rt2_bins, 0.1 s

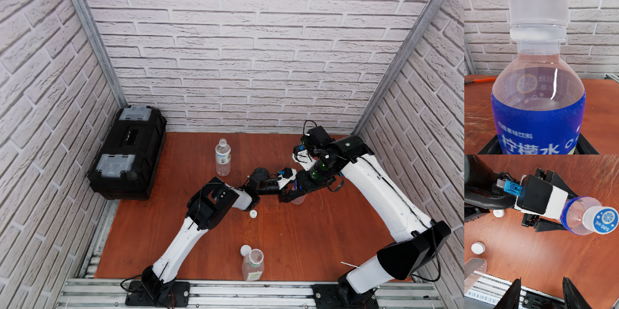R 279 -169 238, 18 8 -98, 39 -92 -1, 45. L 362 -199 102, 7 -100 -1, -100 -7 1, 60. Camera -128 84 897, 63 -1 -78, 1 -100 2

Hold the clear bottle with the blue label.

0 128 128 128 128 128 128 129 128 128 128 128 128 128 0
